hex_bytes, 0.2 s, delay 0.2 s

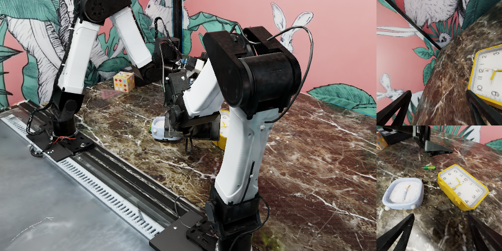R 20 502 823, 18 60 78, 98 -4 -19, 94. L 92 455 1025, 95 10 -30, -28 71 -64, 94. Camera 579, 0 51 86, 100 0 0

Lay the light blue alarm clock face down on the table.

7D579483082F80F7E300081D7F0860799860855000
